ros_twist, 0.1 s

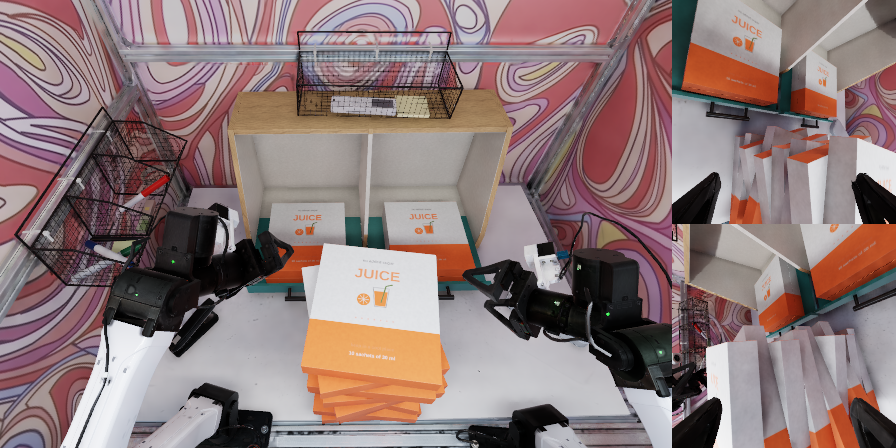R 186 -175 302, 54 65 -54, -12 -57 -81, 91. L 218 204 314, 62 -45 -64, 11 -76 65, 91. Camera -140 57 870, 63 4 -78, 6 -100 0

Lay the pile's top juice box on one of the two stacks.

right_twist: {linear: {x: -0.049, y: 0.078, z: 0.071}, angular: {x: -0.17, y: -0.19, z: 0.39}}
right_gripper: {position: 0.092}
left_twist: {linear: {x: -0.067, y: -0.075, z: 0.088}, angular: {x: 0.32, y: -0.15, z: -0.53}}
left_gripper: {position: 0.092}
